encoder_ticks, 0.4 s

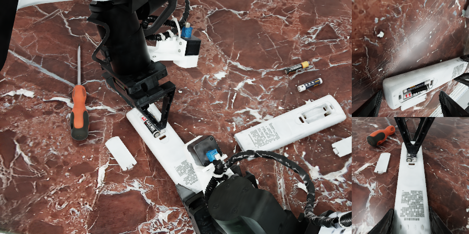R joints 72 99 22 42 22 16, 168 19 19, 58 60 -55, 71 -70 -2, 49. L joints -23 115 78 -64 23 23, 267 118 35, -33 -28 -90, -62 -66 43, 80. Camera -107 -4 700, 49 10 -87, 19 -98 0
2866,3175,2295,2521,2297,2234,49,1790,3355,2940,1320,2308,2306,80

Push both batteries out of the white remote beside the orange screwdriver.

2866,3175,2295,2521,2297,2234,7,1750,3320,2912,1357,2229,2255,80
